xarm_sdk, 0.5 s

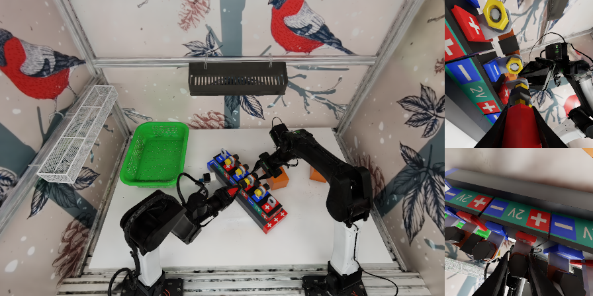R 365 -67 139, -11 63 -77, -76 -56 -35, 26. L 309 11 135, 59 -81 -3, -21 -18 96, 32. Camera -111 72 887, 64 -1 -77, -2 -100 0
right.set_servo_cartesian([365.4, -66.6, 138.6, -155.7, 32.5, -40.0])
right.set_gripper_position(249)
left.set_servo_cartesian([309.2, 10.6, 135.1, 91.5, -15.8, 35.7])
left.set_gripper_position(299)

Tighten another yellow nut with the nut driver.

right.set_servo_cartesian([365.4, -66.6, 138.6, -155.6, 32.5, -39.9])
right.set_gripper_position(0)
left.set_servo_cartesian([312.3, 5.5, 137.5, 90.8, -17.0, 35.9])
left.set_gripper_position(0)
